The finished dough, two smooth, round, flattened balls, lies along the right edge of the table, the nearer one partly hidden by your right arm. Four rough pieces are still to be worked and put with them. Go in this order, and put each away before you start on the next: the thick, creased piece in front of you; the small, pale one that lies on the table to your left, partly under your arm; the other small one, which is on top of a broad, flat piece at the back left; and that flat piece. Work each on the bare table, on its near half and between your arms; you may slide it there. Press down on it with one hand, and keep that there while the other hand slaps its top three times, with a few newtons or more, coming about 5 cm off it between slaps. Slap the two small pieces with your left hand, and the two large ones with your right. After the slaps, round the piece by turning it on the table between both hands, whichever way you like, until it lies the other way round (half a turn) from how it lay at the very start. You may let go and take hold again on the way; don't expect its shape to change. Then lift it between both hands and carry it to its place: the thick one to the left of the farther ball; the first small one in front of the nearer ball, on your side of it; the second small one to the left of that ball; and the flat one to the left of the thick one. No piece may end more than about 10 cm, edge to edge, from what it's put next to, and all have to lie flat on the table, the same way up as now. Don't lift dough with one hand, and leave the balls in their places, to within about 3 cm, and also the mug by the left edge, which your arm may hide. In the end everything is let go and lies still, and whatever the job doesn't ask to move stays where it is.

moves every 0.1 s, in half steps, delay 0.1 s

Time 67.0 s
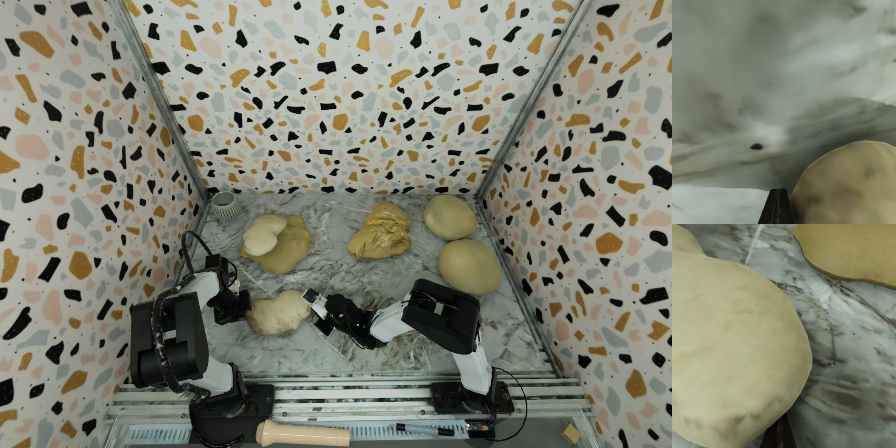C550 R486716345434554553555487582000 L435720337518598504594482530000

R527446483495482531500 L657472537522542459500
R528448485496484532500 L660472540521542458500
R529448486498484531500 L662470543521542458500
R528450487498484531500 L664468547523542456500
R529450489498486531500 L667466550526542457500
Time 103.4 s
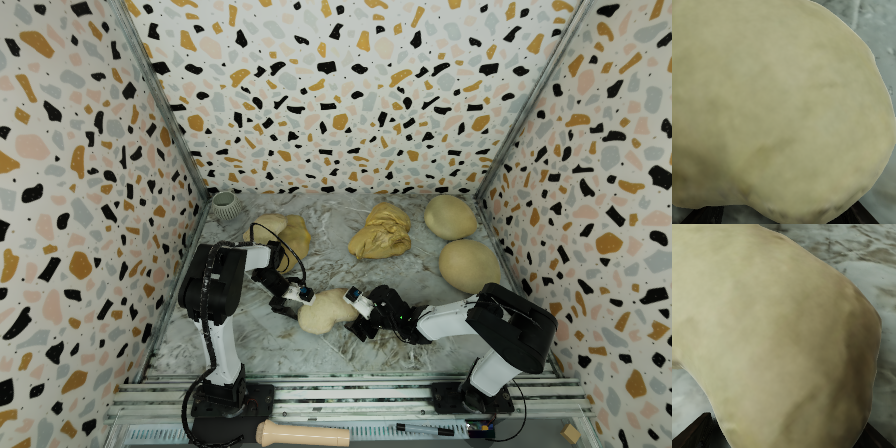C550 R516716338440571538554501584082 L479720341558577474458500409068

R419382507524482544500 L560470498492494461500
R419382507524482544500 L560470498492494461500
R419382507524480544500 L560470498492494461500
R419382507524480544500 L560470498492494461500
R419382507524480544500 L560470498492494461500
R419382507524480544500 L560470498492494461500
R419384507524482544500 L558472498491496464500
R421388507523482542500 L555474495491496467500
R409362514529482551500 L559466497491496464500
R396338520533480560500 L560456498492496461500
R392326521534480561500 L562442500495498462500
R389314524536480563500 L563426502496498461500
R394302520534478561500 L562412497494498460500
R396294516533478560500 L562400490492496461500
R397278515535476559500 L561388488492496461500
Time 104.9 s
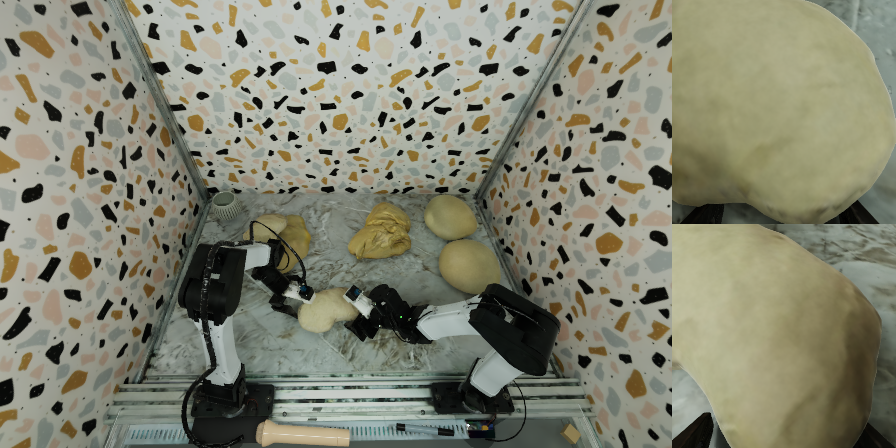C550 R517715339441571538556502583082 L480717342558577473457501410068

R399272514536476560500 L561382488492496461500
R397272515537476562500 L561392493494496460500
R396274516541476564500 L563402494496496461500
R396290516541474564500 L563420494495496462500
R395300514541474564500 L563430494494496460500
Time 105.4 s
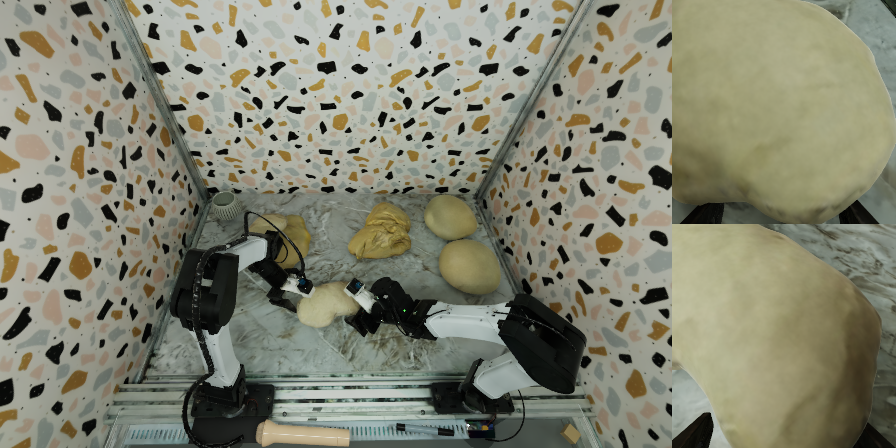C550 R517706339441571539557502582082 L480708342558578475456503410068

R395308514541474564500 L563438494494496460500
R395310514541474564500 L561440493494496460500
R395310514541474564500 L561440493494496460500
R395310514541474564500 L563440494494496460500
R395310514541474564500 L563440494494496460500
R395310514541474564500 L563440494494496460500
R407316508540470562500 L580438491491494457500
R419324504541466560500 L601436489490494453500
R437328498541464557500 L618438486488494452500
R452334495541462557500 L630440482484494450500
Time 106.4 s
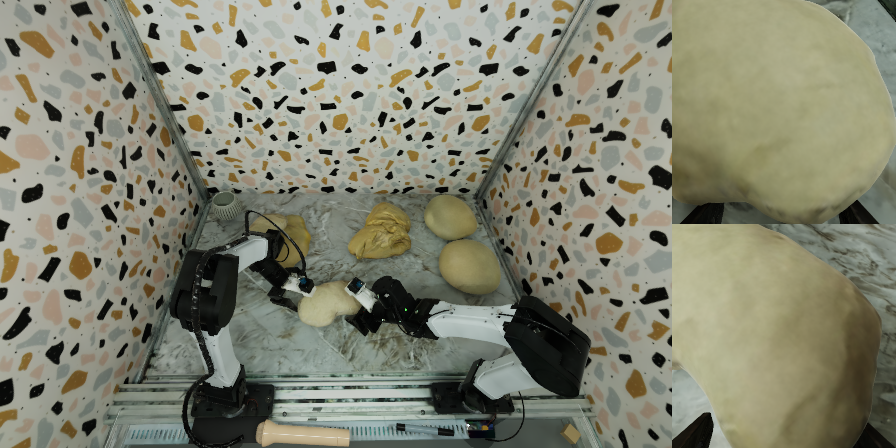C550 R518705339442571539557502582082 L481708342558578475456504410068

R468344486539458554500 L645442479480494448500
R477354482538456549500 L656446476477494445500
R498366474537452545500 L673442474476498443500
R514380468535450539500 L687438471477502440500
R532396459533448535500 L700432466476506439500
